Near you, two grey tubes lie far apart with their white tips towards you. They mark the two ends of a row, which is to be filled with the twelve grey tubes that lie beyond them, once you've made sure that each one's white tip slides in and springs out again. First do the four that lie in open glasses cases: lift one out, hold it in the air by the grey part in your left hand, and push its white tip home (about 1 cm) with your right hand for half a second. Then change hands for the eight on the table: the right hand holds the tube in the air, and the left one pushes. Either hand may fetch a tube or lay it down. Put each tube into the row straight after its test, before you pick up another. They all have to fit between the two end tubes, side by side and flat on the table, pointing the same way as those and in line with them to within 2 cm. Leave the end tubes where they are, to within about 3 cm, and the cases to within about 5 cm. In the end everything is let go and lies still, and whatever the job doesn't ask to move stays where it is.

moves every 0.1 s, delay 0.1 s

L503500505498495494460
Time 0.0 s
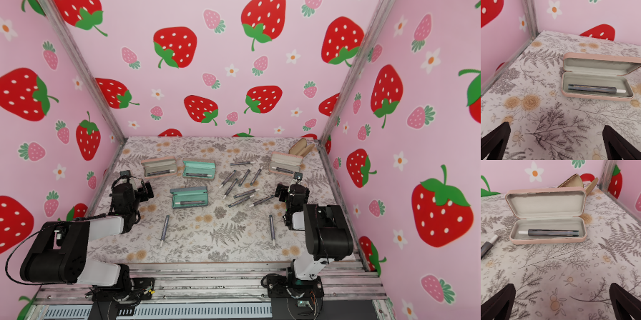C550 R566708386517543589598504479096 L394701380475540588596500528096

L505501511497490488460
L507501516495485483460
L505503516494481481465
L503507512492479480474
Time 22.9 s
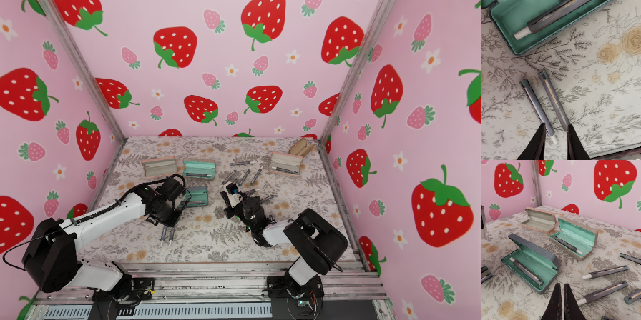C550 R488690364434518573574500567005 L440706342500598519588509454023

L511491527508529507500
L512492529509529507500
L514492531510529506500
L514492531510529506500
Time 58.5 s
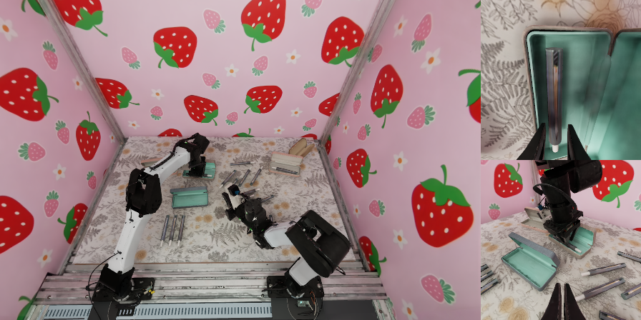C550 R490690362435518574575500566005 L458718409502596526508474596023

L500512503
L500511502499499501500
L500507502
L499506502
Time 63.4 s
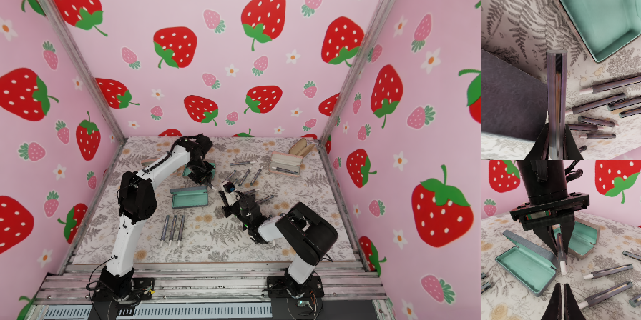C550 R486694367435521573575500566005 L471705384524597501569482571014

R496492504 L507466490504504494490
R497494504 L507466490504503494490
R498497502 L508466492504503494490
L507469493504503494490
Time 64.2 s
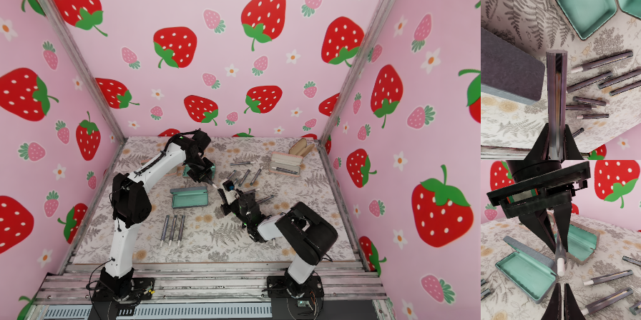C550 R485691368435519574575500566005 L474695382530595504570475567014

L500505501
L500504501
L500504501
L500504501
L500504501
L500504501
L500504501
L500504501
R498499502 L500504501
R495498504501499501500 L500503501
R494498505 L500503501
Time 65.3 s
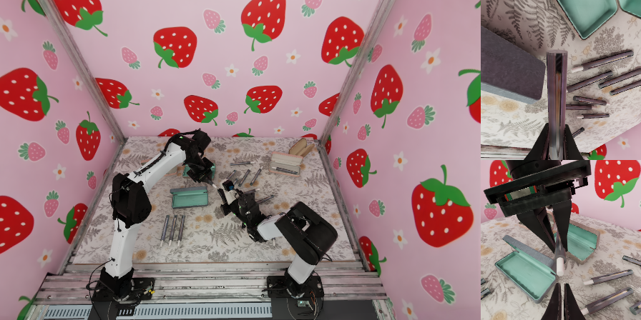C550 R485692368435519574575500566005 L474695381530595504570475567014

R494499505 L500503501
R495498505 L500502501
R494498506
R492499509
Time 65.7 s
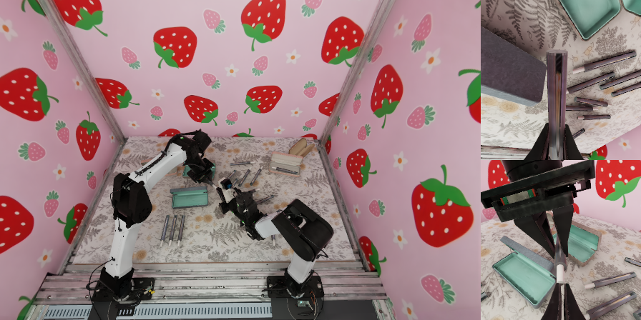C550 R483692370435520573575499566005 L474696381529596503570476567014

R490499511
R489498511
R490497510 L503498498
R492497509 L505498496498501497490
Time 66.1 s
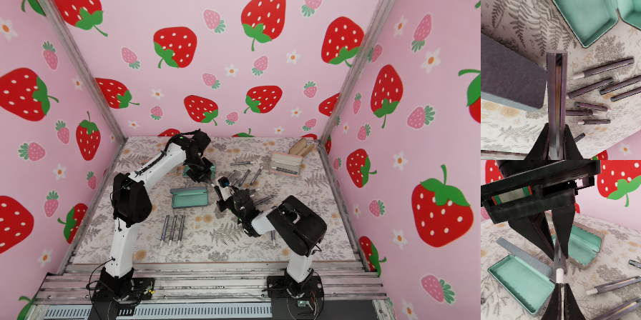C550 R480694373435520573575499566005 L472696383527596506570477568014

R493497508 L507497494498501497490
R492497508 L507497494498502497490
R492497508 L508497493498502497490
R492497508 L509497492497502497490
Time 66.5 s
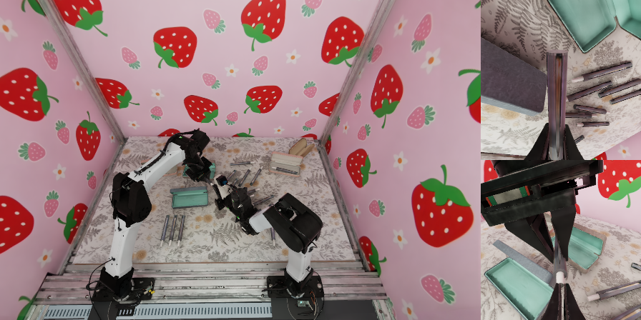C550 R478694375435520573575499566005 L471696384526596507569476568014

R494497506 L510497491497502497490
R495496504 L512497489497503496490
R496496503 L512496488497503496490
R496495503 L512496488496503496490
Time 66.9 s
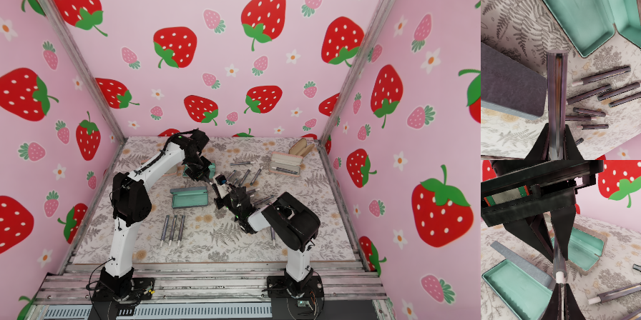C550 R478695376435520574575499566005 L470697385525596508569476569014

R496495503 L512496488496503496490
R497495503 L512496488497503496490
R496495503 L512496488497503496490
R496495503 L512496487496503496490
R496495503 L512496488496503496490
R496495503 L512496488497503496490
R496495503 L512496487497503496490
R496495503 L512496487496503496490
R496495503 L512496488496503496490
R506493492501500501518 L512496488496503496490
R516491481501500501518 L512496487497503496490
R524488470501499501511 L513496488497503496490
R533489473499497498500 L513496493499502495490
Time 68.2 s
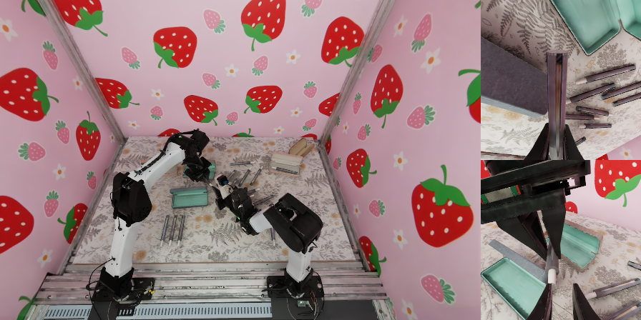C550 R481694374437520575576499565022 L471697383526597505570478568014

R538491483498496495500 L506496499
R538493490497494493500 L495497506
R541500500496494489500 L487499510503497503490
R539512503492492486500 L485500511504496505490
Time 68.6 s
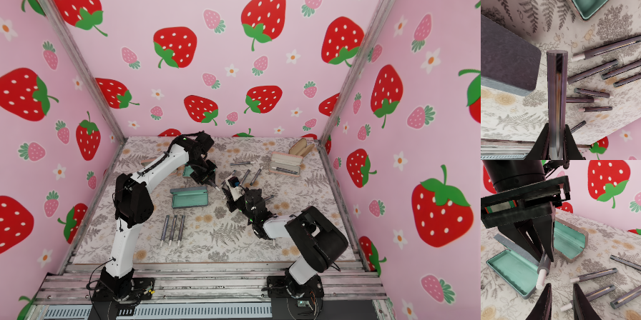C550 R493689371437522574576496565023 L478696378533594499571476566014

R538519507490491483500 L486500510504497505490
R525515503491491487500 L488500509503497504490
R523508504493491488500 L491499506503498503490
R526507505493490487500 L495499503
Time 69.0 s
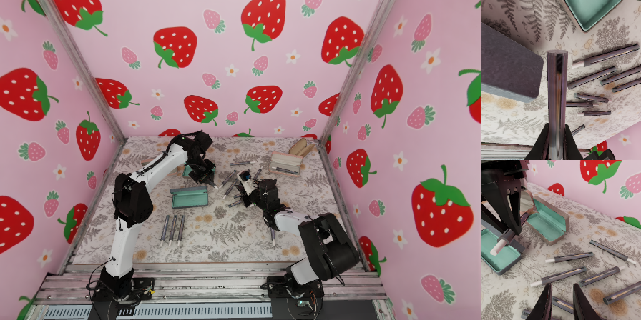C550 R506692376439536571573491568023 L475696380531595501570476567014

R533505510493491486500 L499499500
R527504507495492489500 L500496500
R525509504493491488500 L497490487501505501490
R527516503490490487500 L492485474501510503490
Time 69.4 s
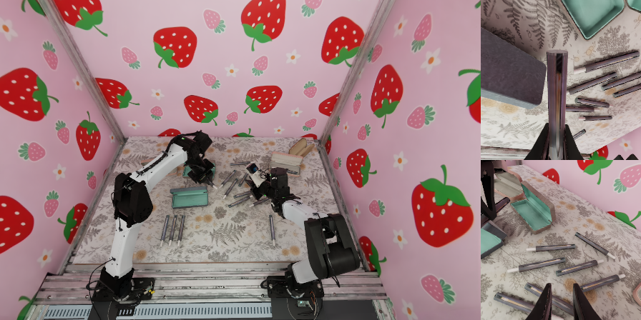C550 R516691382442546567569484571023 L474697381529596503570477567014

R534516509489491486500 L488482464502514505490
R528513505491493489500 L489485469502513505490
R525514502491492489500 L490491466501515506490
R527515501490491488500 L489497463500516507490
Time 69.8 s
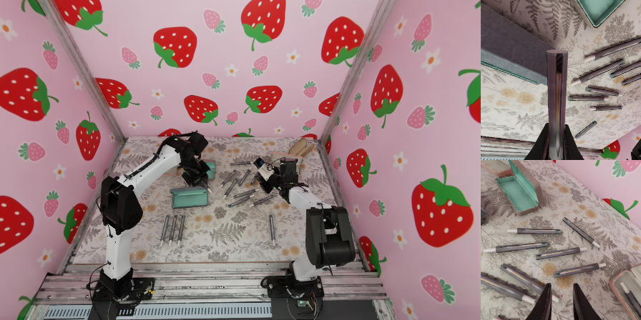C550 R527693388446557562564480574023 L470690373527596504576476560014

R534514508490491487500 L485500457499517509490
R529510505492493490500 L489499466499515507490
R527512502491493490500 L489504467500515506490
R527514501489492489500 L487513467500516507490
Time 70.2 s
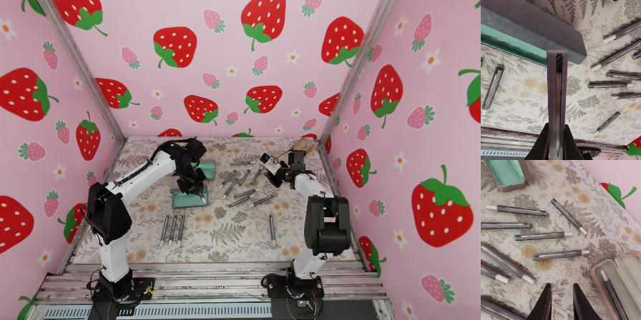C550 R537694394452567556557476578023 L466689362521598501585481549014

R534513507489493487500 L485521462500517508490
R530511503491495489500 L491515473501515506490
R531513500490495489500 L494517479503515505490
R532514501489494488500 L494523481504515505490
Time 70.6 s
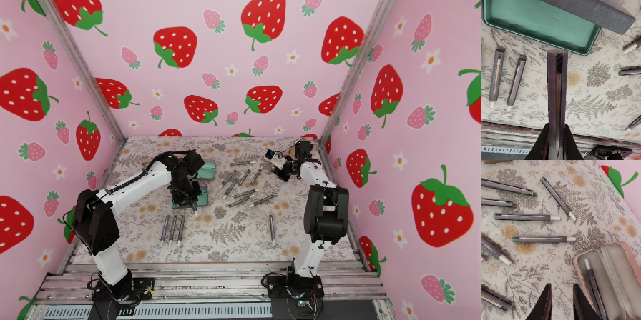C550 R546696400457575551550473582023 L461694350514599498592488537014

R538514507488495486500 L492531475503517506490
R532513502490496489500 L495525481502514505490
R531514499489496488500 L496524485503515504490
R533514499488495488500 L496527486504515505490
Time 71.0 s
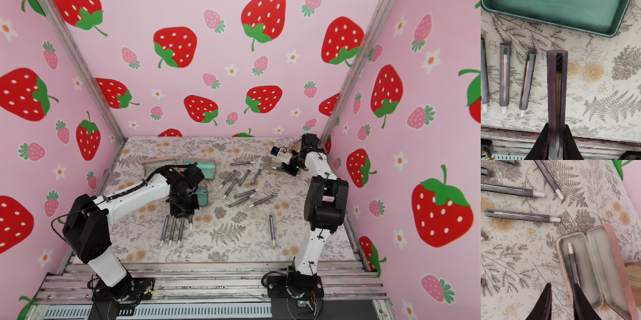C550 R557697406466582546544471585023 L458702342508600497597493525014

R537514505488495487500 L494531482503517506490
R533513501489496489500 L496526485503515505490
R526517494488497490500 L499524493503511503490
R519518491488497492500 L500523499503508502490
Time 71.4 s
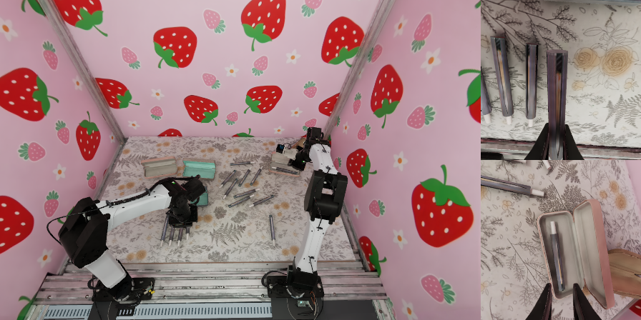C550 R568698412476588541537470588023 L455710336502600498599498512014

R517518493489497493500 L501522500502507502490
R516517493490498494500 L501521500501507502490
R514515491491499495500 L502520499500506502490
R512512491492499496500 L501519498500505502490
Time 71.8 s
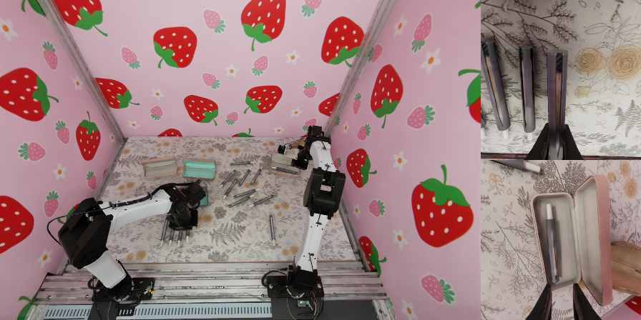C550 R573702414483592535531471591023 L455715336502600502600498507014

R510511491493499497500 L500519497499505503490
R510511492493500498500 L499519497498505503490
R509512492493500498500 L499519497498504504490
R509512493493500498500 L498520496498504504490
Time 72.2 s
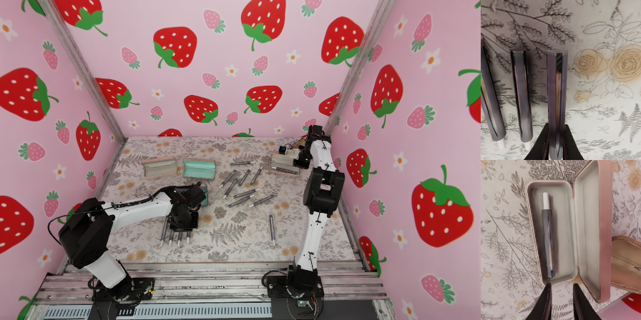C550 R575703415486593534529471591023 L455718336503600503600497505014

R507510492493500499500 L498518496497504504490
R505509490494500500500 L498515496497503504490
R503507489494501501500 L499512497497503503490
R502507488494501501500 L499511496497503503490
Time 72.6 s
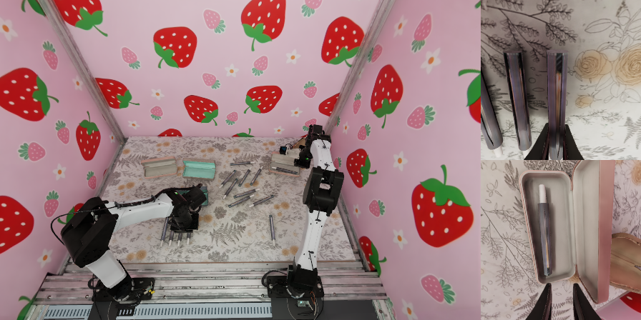C550 R576704416488594533528471592023 L455720335502600503600498504014

R502507489494501501500 L498510496497503504490
R502507489495501501500 L498510495497503504490
R502506491496501501500 L498509496498502503490
R501505494497501501500 L498505497
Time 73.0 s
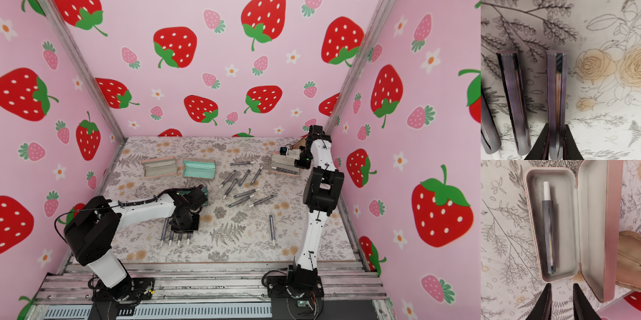C550 R577704415488594531528474592023 L455722335501600502600499502014

R499505495 L499502499
R498504496
R498504498
R499504498
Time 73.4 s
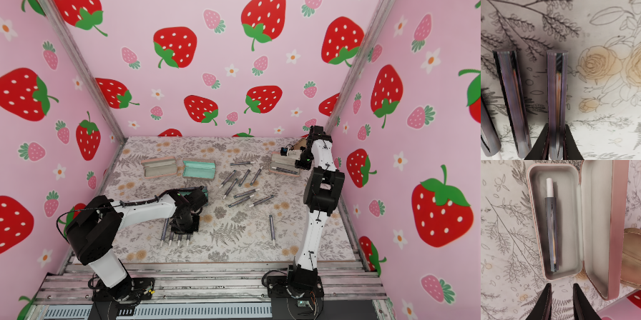C550 R577705414487595529529475592023 L455722334500600501600500501014

R499503499
R499502500
hold
hold
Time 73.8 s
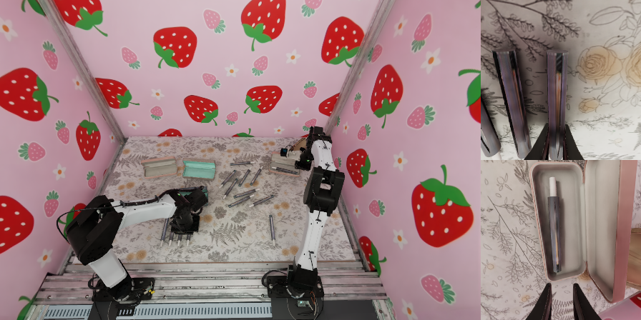C550 R577706413487595528529476593023 L455722334500600501600500501014

hold
hold
L500500500500500500514
L500500500499500500509
L500500500500500500507
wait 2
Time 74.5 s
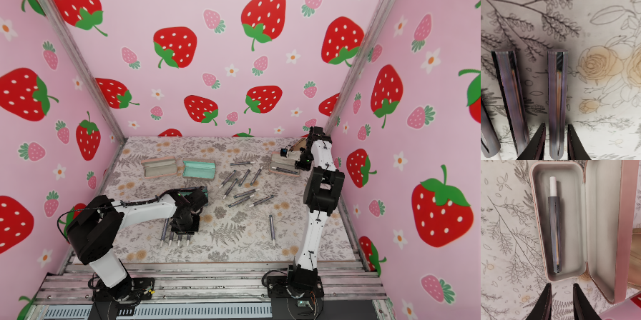C550 R577706413487595528529476593023 L455723334499600501600501501023

hold
R500506502499500500500 L500485500504500496500
R500512503 L501471501509500492500
R500511503 L501471501508500492500
R500510504499501500500 L502466503510500490500
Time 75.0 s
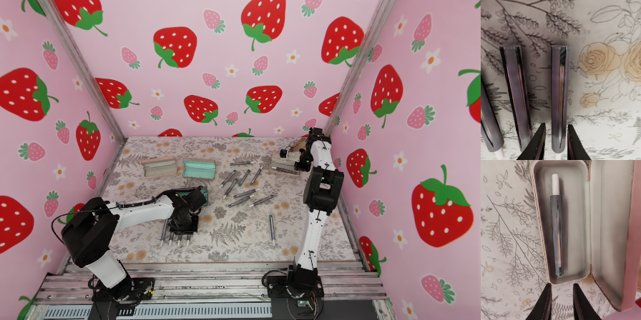C550 R577708413487596526529478593023 L454719334502600504600497501023

R500508505499501500500 L501470501509500492500
R500509505 L500472500509500492500
R501505505 L500478500507500494500
R501501505501501500500 L500481500506500495500
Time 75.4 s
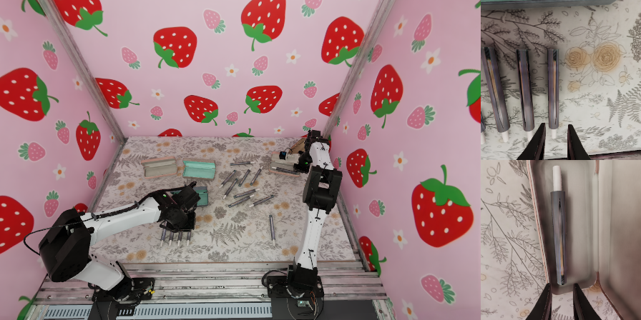C550 R577713414486596524530481594023 L455711335512598514599488500023

R501499505 L500485499505500496500
R500500505501500500500 L499485499505500496500
R500501505 L499484500505500496500
R500501504 L500484500505500496500
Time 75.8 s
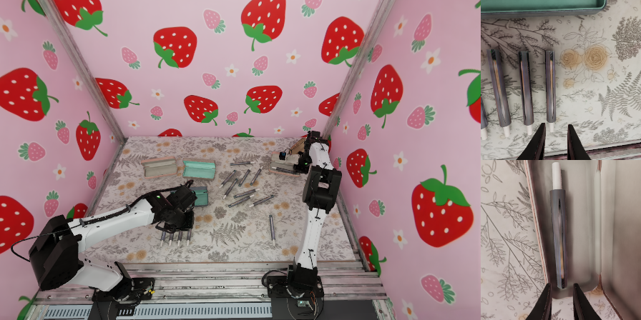C550 R577715414486596524530481594023 L455707335515597518599485499023

R500499504500500500500 L500486500504500496500
R500498505 L499486500504500496500
R500498505 L499487499504500496500
R499498502 L499490499503500497500
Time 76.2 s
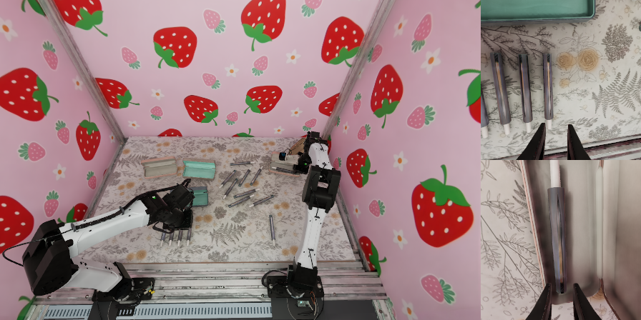C550 R577716415486596523530482594023 L456704335518596521598482499023

R499496502 L499493499
R499495502 L499495499
R499495502 L499495500
R499495502 L499495500
R499495502 L499495500
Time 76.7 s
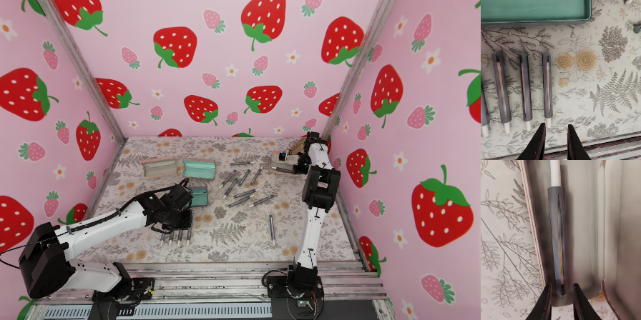C550 R577717415486596523530482594023 L456702335520595522598480498023

R499496501 L500497500
R499498500
hold
hold
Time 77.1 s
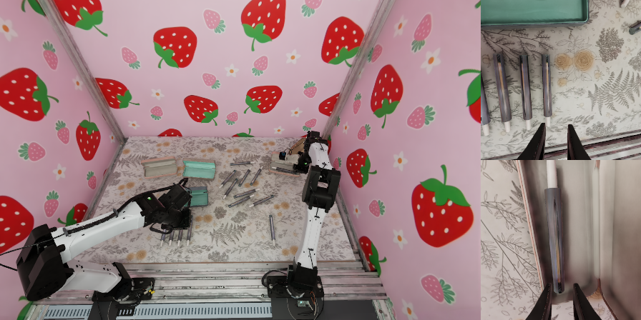C550 R577716415486596523530482594023 L456701335521595523598479498023

R498504500
R497508501499500500500
R497511501
R498513501498500500500
R499515502
R500514502498500500500
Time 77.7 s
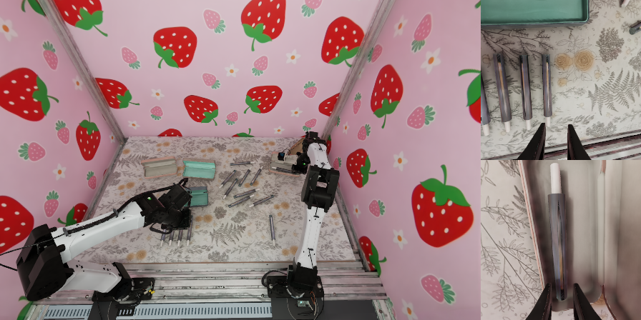C550 R576718415486596522530483594023 L456701335521595523598479498023

R500512503
R500509502
R500507501
R500506500
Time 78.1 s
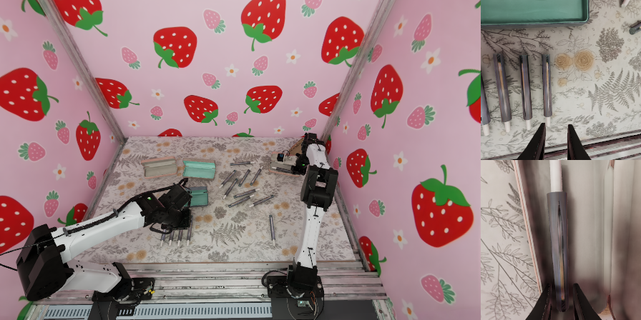C550 R576720416485597521530484594023 L456701335520595523598479498023

R501505500
R500506500
R501506500
R501505500
R501505500
R501503499
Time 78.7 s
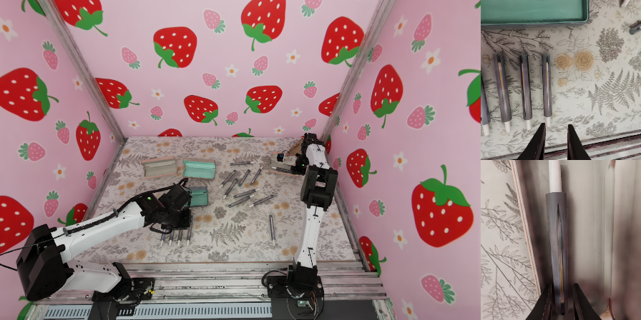C550 R576721416485597521530484594023 L456701335520595523598479498023

R500502499
hold
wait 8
R500501498499500501478
R500500498499500501478
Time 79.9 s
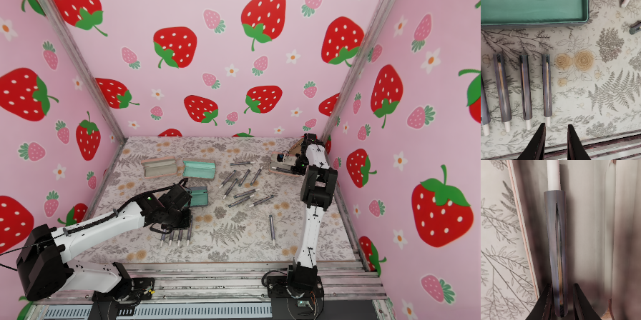C550 R576721416486597521530484594018 L456701335520595523598479498023

R500500499499500500488
R500500500499500500488
R500499500499500500488
hold
hold
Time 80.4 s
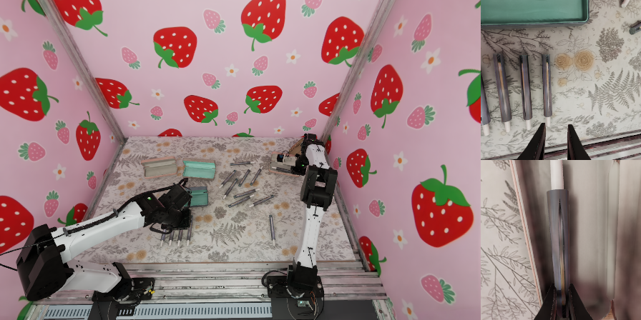C550 R576721416486597520530485594013 L456701335520595523598479498023

R500484500503500500490 L502499504499502499511
R500469501506500499490 L505497509499505498511
R500455501509500498490 L509495513498507497506
R501455501509500498490 L510492512499506496500
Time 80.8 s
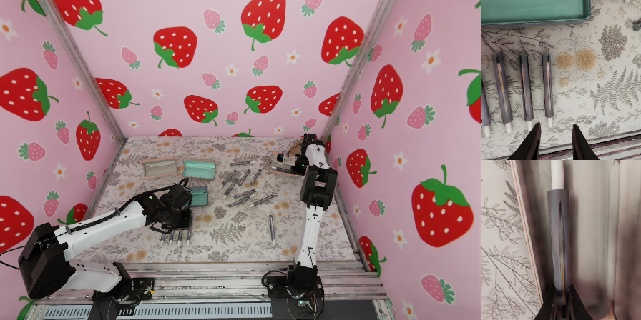C550 R576721415485597520530485594013 L455703335520596521598481496033

R495443502513496499490 L514488515500508494500
R490437502517491500490 L515487516500510493500
R488442501516489501490 L515487517500509494500
R476447500519486503490 L516487517499510494500
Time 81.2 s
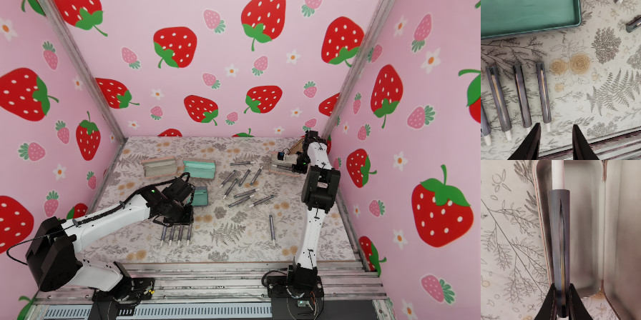C550 R575712413485596523528481594013 L457702339523596518597479490033

R467455498520484503490 L516487517499511493500
R465463495518484503490 L515488516499510493500
R461465499521483504490 L514488516499510493500
R461466503524483504490 L516487516499511493500
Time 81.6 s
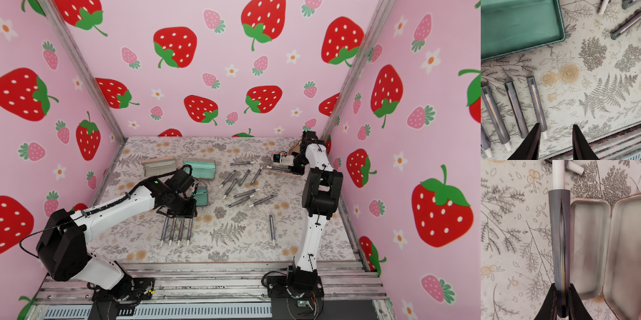C550 R566707407479594528516476596013 L460700345527595514595475483033

R465469502523485504490 L515487515499511493500
R463468503524484504490 L515488516499511493500
R460467504526484504490 L515488515498511493500
R464468503524485504490 L515488514498510494500
